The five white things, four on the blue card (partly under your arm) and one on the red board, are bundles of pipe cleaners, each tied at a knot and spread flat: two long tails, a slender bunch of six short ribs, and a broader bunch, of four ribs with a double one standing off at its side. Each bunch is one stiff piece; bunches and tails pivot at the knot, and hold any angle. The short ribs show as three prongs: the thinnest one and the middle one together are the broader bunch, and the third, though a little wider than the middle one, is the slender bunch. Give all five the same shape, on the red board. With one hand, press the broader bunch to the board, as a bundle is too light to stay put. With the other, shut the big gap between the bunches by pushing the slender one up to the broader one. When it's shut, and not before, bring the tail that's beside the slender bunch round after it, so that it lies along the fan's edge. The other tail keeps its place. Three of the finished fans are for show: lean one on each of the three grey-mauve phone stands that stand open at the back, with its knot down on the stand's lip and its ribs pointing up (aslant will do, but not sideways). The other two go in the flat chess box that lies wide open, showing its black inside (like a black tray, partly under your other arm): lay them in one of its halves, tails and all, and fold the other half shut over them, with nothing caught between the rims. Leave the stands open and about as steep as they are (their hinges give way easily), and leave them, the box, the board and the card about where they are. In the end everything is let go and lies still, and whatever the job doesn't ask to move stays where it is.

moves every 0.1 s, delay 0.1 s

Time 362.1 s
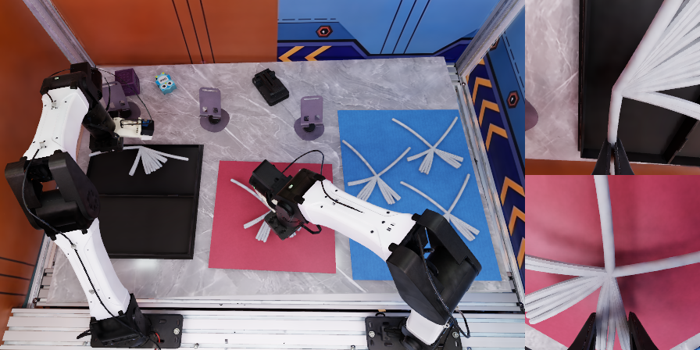C566 R510708307495600506576500565029 L401702357498600499513499401004

R498498501 L496504502
R498498501 L496506501
R498499501 L496504500
L497502501
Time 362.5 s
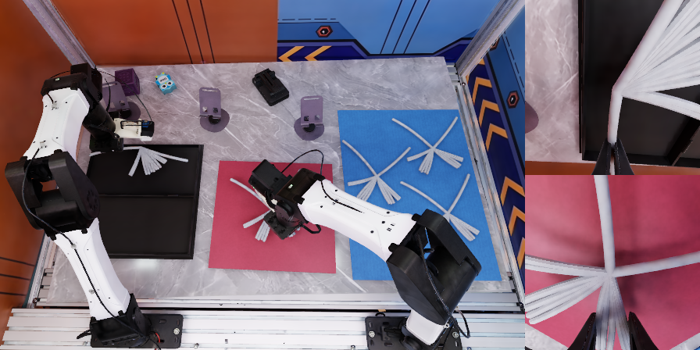C566 R510708307494600507576500565029 L401703357498600499512499401004

L497499501
L497498501
L497498500
L498498500
L498498500
